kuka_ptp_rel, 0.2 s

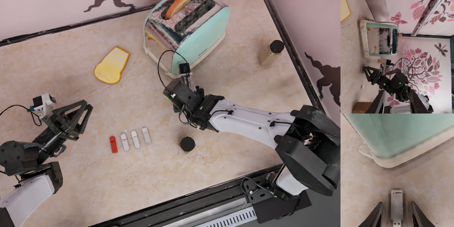R joints 35 109 58 -11 22 36, 375 -120 24, 57 -6 -82, -11 -99 -1, 41. L joints 3 104 32 74 64 -96, 372 175 178, 49 -87 1, 3 4 100, 33. Camera 164 7 750, 21 -8 -97, -30 -95 1

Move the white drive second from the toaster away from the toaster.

R: PTP_REL {A1 0.02, A2 0.16, A3 -0.16, A4 0.00, A5 0.01, A6 0.01}
R: GRIP(41.3)
L: GRIP(33.6)
